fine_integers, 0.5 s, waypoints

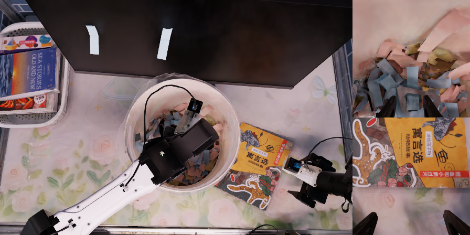R 197 -352 71, 16 37 -91, 91 -42 -1, 89. L 305 -23 159, 46 -15 -88, -34 -94 -1, 35. Camera 154 -1 938, 25 1 -97, 1 -100 0
19692,-35179,7117,-24150,-15395,-5002,8896,30517,-2312,15895,29287,-5121,7538,3539

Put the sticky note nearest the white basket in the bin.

19700,-35193,7125,-24157,-15394,-5010,8940,31431,-490,31781,28391,-2586,11886,3624
